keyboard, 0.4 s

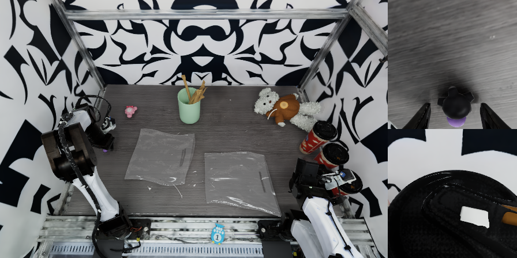R 528 736 224, 94 32 11, 12 -2 -99, 88. L -409 835 431, 1 100 -1, 96 -1 -27, 53. Camera 854, 0 84 54, 100 0 0

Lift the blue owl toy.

R> a6 r1 s1 q2 L> r6
